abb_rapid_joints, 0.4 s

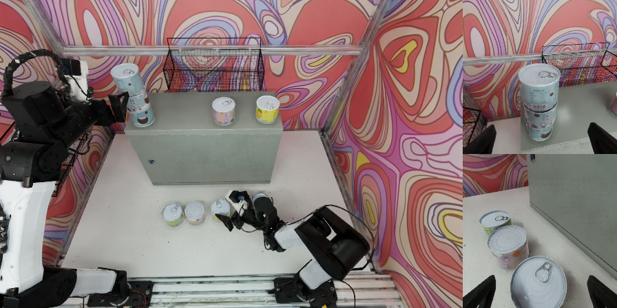R joints 36 90 17 55 -21 -6, 267 -43 95, 52 81 -28, 84 -54 -1, 92. L joints -9 78 115 -46 1 1, 365 245 530, 97 -17 -16, -17 -99 0, 93. Camera -119 -64 880, 63 -1 -78, -2 -100 -1
T_ROB_R: MoveAbsJ [36.1,89.9,17.2,55.2,-21.1,-6.4], vmax, fine, tool0;
T_ROB_R: g_MoveTo 92.0;
T_ROB_L: MoveAbsJ [-9.3,78.4,115.5,-45.6,0.7,0.7], vmax, fine, tool0;
T_ROB_L: g_MoveTo 92.8;

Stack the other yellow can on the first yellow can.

T_ROB_R: MoveAbsJ [37.3,91.8,18.9,55.5,-19.9,-5.9], vmax, fine, tool0;
T_ROB_R: g_MoveTo 92.9;
